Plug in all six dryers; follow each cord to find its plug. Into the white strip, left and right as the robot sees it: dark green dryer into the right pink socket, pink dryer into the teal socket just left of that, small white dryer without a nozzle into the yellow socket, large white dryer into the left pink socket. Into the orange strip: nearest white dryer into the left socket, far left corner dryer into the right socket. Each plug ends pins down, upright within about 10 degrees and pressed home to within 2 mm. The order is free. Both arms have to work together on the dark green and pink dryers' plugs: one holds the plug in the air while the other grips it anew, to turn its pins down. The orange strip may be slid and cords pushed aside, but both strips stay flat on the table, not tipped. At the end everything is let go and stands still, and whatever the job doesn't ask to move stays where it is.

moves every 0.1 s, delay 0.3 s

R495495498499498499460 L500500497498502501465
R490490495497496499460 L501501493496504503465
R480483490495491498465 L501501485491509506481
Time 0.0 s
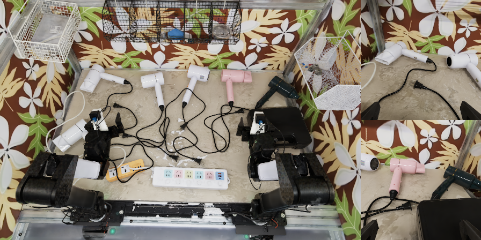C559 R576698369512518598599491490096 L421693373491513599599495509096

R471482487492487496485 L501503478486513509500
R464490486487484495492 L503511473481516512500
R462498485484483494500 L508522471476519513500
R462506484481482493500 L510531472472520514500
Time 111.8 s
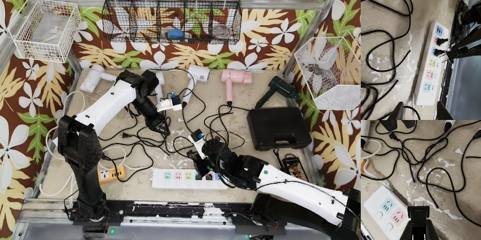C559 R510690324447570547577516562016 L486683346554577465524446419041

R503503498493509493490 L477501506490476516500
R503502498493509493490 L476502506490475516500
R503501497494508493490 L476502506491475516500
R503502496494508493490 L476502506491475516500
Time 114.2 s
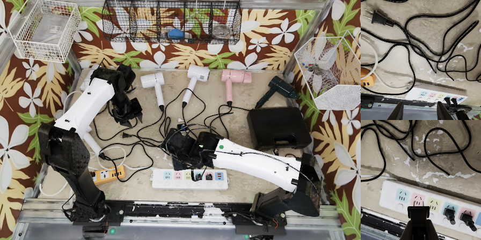C559 R500689319480595525597515521016 L455686356522597490587485546041

R506508491491505491490 L473517507499471513500
R507508491491506490490 L473518506499470513500
R507509491491506490490 L473519506500470513500
R507509491492506490490 L473519505500470512500
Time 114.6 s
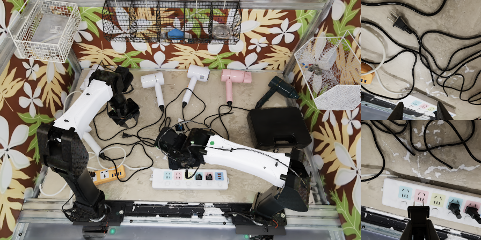C559 R497690317484597518598513514016 L450689358515599493573494568041

R508509491492506490490 L473519506501470512500
R508509491491506490490 L472520506501470512500
R507508491491506490490 L473521506501471513500
R507510491491506490490 L472523505502471513500
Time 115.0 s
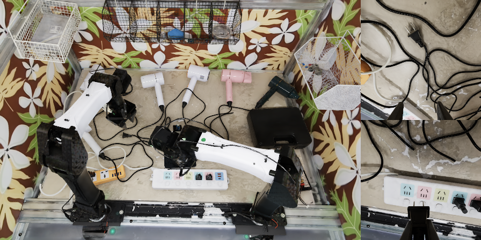C559 R495691316488599512599511507016 L445693359508600496553499585041

R508511491491506490490 L472525505502471512500
R510519492492504491490 L474527504502474511500
R511524493494503491490 L478525504502479510500
R512526494495502492490 L482523503501484508500
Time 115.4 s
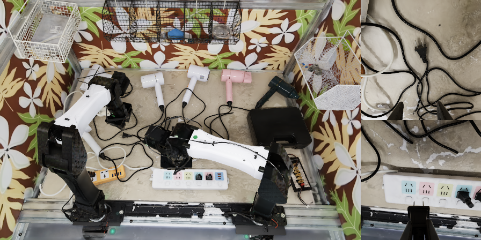C559 R493693315492600505600508501016 L440698361501600499529501596041

R512527495496502492490 L484520502500488507500
R511525496497501493490 L485520500499491507500
R510522497498500494490 L486521498498494506500
R511520497499500494490 L487522497497496506500
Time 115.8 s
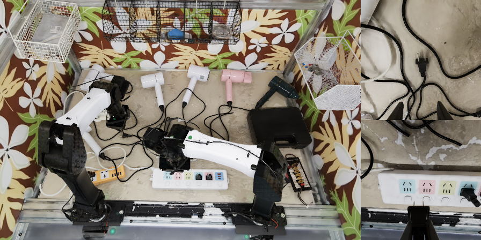C559 R493697313494600500600506498016 L437703362496600501511499599041

R511520497499500494490 L488522497497497505500
R511519498499500494490 L488522497497497505500
R512519498499500494490 L488523496496497505500
R512517498499500493490 L488521495496497505500
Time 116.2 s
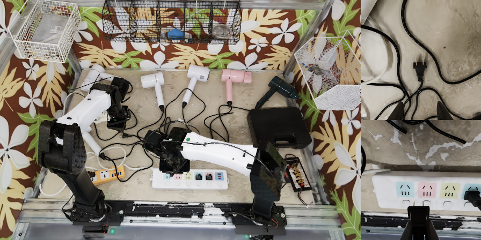C559 R493701313495600499600505497016 L436705363496600503507497600041

R512515497498500493490 L488519495495497506500
R512512498499500493490 L489518494495497506500
R513511497499500493490 L488517494495498506500
R513510497499500493490 L489516494495498505500
